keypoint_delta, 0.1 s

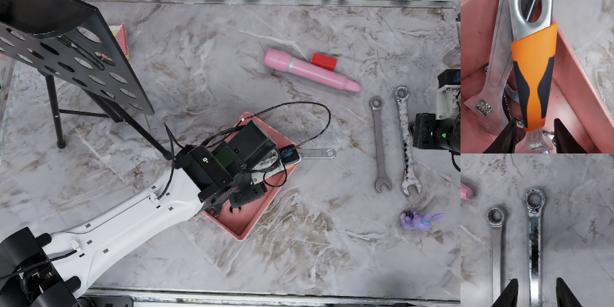R 400 683 238, 2 90 44, 100 0 -3, 38. L 38 692 130, 34 93 14, 36 0 -93, 42. Camera 755, -1 97 26, 100 1 0

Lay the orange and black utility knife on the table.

R497503493492503491501505491 L500512500494503505497502496
